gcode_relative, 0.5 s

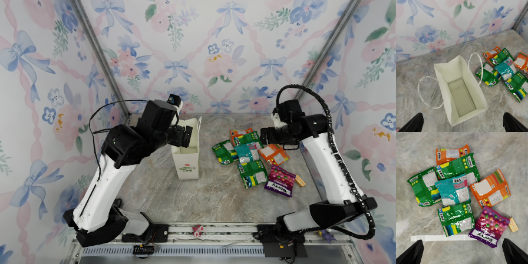R 314 -251 298, 45 -1 -89, -1 -100 1, 93. L 265 145 431, 75 -28 -61, -35 -94 0, 93. Camera -116 78 887, 62 -1 -78, 0 -100 1

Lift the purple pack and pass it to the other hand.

T1 G91 G1 X0.3 Y0.1 Z-0.5
T2 G91 G1 X0.0 Y-0.2 Z0.4 A0.1 B0.0 C0.0 S92.8
